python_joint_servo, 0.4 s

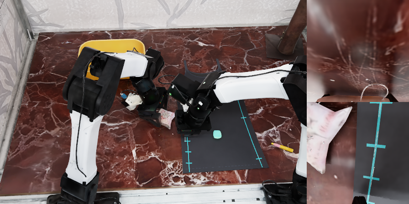R joints 54 107 68 -41 -3 51, 210 -1 28, 7 18 -98, 5 -98 -18, 1. L joints -29 115 74 -47 22 -96, 290 72 14, -15 -35 -92, 92 -40 0, 60. Camera -315 130 883, 61 -3 -79, -5 -100 0
right.servo_j([0.948, 1.864, 1.184, -0.710, -0.051, 0.898])
right.gripper.move(0.001)
left.servo_j([-0.499, 2.002, 1.295, -0.814, 0.389, -1.683])
left.gripper.move(0.060)

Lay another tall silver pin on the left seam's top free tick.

right.servo_j([0.943, 1.863, 1.161, -0.720, -0.056, 0.893])
right.gripper.move(0.000)
left.servo_j([-0.499, 2.007, 1.300, -0.827, 0.381, -1.682])
left.gripper.move(0.042)
